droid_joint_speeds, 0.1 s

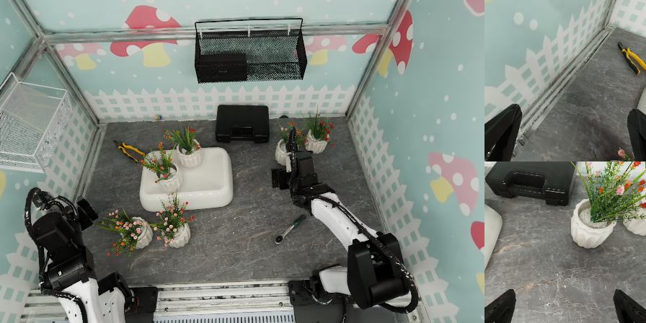R joints 14 76 45 -9 4 4, 370 -226 146, 75 11 -65, 14 -99 0, 91. L joints 28 25 31 -26 -4 -1, 211 436 232, 77 52 -37, 56 -83 0, 91. Camera -133 -45 957, 56 -3 -83, -4 -100 1

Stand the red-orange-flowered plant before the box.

[-0.15, 0.15, 0.14, 0.02, 0.00, -0.03, 0.00, 0.00, 0.00, 0.00, 0.00, 0.00, 0.00, 0.00]
